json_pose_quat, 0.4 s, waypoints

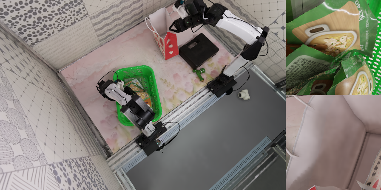R 400 -143 290, 61 28 -74, 9 -95 -29, 45. L 260 260 88, -15 -59 -80, -9 -79 60, 40. Camera -15 389 1033, 24 -19 -95, -59 -81 1
{"right": {"position": [0.400, -0.143, 0.290], "rotation": [0.153, -0.932, 0.006, -0.328], "gripper": 0.045}, "left": {"position": [0.260, 0.260, 0.088], "rotation": [0.314, 0.945, -0.065, -0.058], "gripper": 0.040}}

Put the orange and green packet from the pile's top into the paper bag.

{"right": {"position": [0.394, -0.134, 0.312], "rotation": [0.010, -0.966, -0.001, -0.260]}, "left": {"position": [0.260, 0.257, 0.089], "rotation": [0.312, 0.946, -0.069, -0.055]}}
